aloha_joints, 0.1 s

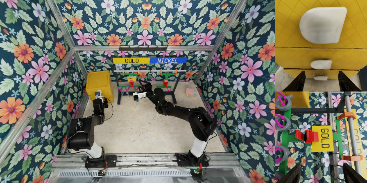R joints 38 105 67 42 1 -89, 445 39 281, 80 60 6, -4 -4 100, 71. L joints 4 91 33 38 -7 -3, 429 359 119, 91 19 -36, 20 -98 -1, 54. Camera -117 68 886, 63 -1 -77, -1 -100 0
[0.075, 1.594, 0.577, 0.658, -0.117, -0.046, 0.61, 0.667, 1.835, 1.168, 0.739, 0.016, -1.560, 0.80]

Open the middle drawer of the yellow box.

[0.089, 1.628, 0.627, 0.636, -0.093, -0.042, 0.62, 0.667, 1.835, 1.168, 0.739, 0.016, -1.560, 0.81]
